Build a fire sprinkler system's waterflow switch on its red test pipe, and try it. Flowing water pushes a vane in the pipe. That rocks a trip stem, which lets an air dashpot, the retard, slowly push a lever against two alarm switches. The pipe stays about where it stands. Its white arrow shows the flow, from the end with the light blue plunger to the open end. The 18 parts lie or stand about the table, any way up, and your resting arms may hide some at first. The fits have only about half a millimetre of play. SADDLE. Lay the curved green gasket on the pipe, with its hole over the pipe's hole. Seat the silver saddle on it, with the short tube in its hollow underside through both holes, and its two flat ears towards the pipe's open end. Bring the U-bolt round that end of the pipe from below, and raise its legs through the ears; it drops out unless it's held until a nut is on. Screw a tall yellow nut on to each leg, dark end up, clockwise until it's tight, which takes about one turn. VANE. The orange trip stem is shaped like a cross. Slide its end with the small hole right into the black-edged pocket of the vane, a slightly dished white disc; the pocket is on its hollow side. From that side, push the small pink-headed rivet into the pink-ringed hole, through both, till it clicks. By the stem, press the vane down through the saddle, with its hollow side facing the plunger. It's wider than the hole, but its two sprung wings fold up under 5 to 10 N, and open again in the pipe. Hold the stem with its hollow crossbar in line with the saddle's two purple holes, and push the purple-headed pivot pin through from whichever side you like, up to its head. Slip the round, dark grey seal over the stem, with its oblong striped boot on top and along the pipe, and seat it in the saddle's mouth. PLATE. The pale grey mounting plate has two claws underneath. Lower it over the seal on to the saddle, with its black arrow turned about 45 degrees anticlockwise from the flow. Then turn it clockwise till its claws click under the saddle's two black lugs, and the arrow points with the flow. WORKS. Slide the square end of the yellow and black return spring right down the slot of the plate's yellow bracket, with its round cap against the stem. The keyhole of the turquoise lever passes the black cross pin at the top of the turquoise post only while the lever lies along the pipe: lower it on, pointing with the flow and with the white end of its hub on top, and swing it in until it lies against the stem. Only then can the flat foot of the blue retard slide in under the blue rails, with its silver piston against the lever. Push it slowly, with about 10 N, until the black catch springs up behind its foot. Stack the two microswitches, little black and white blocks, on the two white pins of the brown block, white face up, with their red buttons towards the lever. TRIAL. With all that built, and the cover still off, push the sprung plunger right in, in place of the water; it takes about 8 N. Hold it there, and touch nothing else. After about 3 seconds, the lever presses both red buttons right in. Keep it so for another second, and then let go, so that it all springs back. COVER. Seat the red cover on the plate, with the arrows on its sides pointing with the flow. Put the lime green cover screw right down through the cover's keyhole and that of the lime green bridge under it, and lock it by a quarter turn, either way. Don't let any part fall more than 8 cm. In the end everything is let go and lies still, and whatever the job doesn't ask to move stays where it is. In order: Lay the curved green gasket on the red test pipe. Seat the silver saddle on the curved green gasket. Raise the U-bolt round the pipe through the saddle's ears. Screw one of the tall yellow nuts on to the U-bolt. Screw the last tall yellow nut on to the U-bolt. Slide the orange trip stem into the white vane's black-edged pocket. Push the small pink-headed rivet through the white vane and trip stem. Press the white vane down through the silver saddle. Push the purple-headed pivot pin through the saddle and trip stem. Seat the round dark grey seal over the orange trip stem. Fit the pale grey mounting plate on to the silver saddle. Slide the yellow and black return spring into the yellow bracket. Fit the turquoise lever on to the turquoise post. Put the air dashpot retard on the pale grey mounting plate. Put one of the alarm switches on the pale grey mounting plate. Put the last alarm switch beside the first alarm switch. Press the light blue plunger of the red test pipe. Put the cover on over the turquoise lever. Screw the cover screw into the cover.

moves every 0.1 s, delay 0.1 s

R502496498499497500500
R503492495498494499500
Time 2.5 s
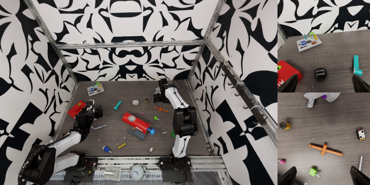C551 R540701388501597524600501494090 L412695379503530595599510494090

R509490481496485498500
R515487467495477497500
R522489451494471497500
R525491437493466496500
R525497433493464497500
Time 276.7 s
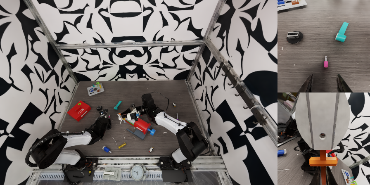C551 R466666341403513480476436573007 L430721365500557583600501499038

R499503503
R499503501
R500502501
R500501500
hold
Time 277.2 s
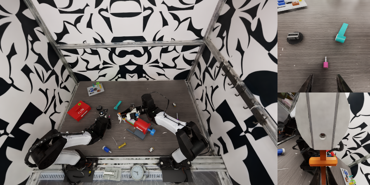C551 R466667342403513481477436573007 L430721365500556583600501499038

hold
L500505504
L500509508501500500500
L501515513502500499500
L502518514
L502513513503501498500
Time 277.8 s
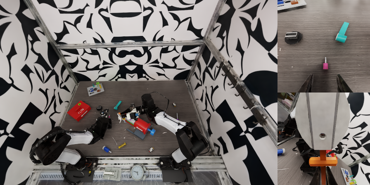C551 R466667342403513481477436574007 L430724367499556583600502500038

L504507512503502497500
L504505511503502497500
L503507509502502498500
L503507507
L502508506
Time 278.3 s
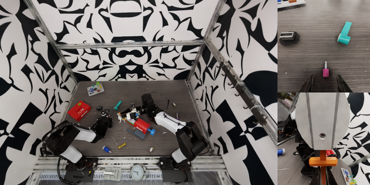C551 R466667342403513481477436574007 L430727370500554584600501500038

L502508507
L501510507
L501508505
L502506503
L502504502
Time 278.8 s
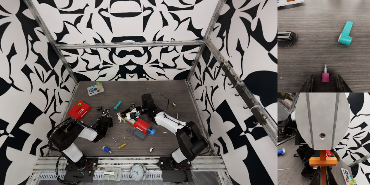C551 R466667342403513481477436574007 L430729372500554584600501500038

L501505501
L500506500
L500507499
L500506499498501500462
L500504499499500500462
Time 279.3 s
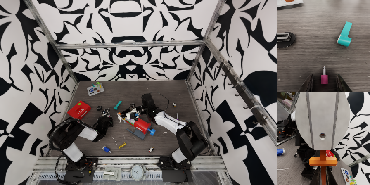C551 R466667342403513481477436574007 L431729373501553585600500499027

L499502499499500500484
L499502499500500500491
L499501499500500500491
L499501499499500500491
L499501498
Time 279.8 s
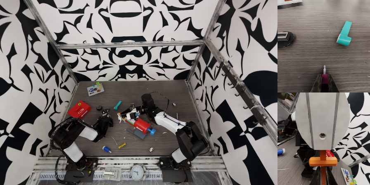C551 R466667342403513481477436574007 L431729373502553585600500498010

L499501498
L499502498
L499501498
L499501498
L499501498
L499501498
L499501499
L499502499
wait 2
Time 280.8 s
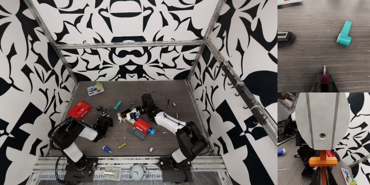C551 R466667342403513481477437574007 L431729373502554584600500498010

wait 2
L499495499
L499489499
L501478496498505500491
L504468495497511498491
L510455488496519497491
L515450481493525497491
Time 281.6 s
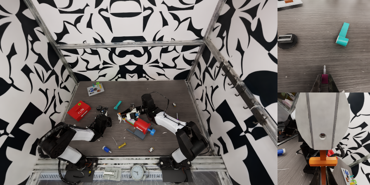C551 R466667342403513481477437574007 L430723371506556582600498494010

L522447472492530498491
L525447465490533498491
L526450458489535498491
L526452454489536498491
L527451452490536496491
